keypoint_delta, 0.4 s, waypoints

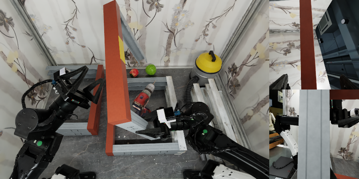R 10 504 205, -98 -11 -15, -14 -14 98, 33. L -126 367 303, 68 -40 62, -32 -92 -24, 84. Camera 876, -1 82 57, 100 1 0

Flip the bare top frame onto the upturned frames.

R503488498496488530506494464 L499494499499502500498492500
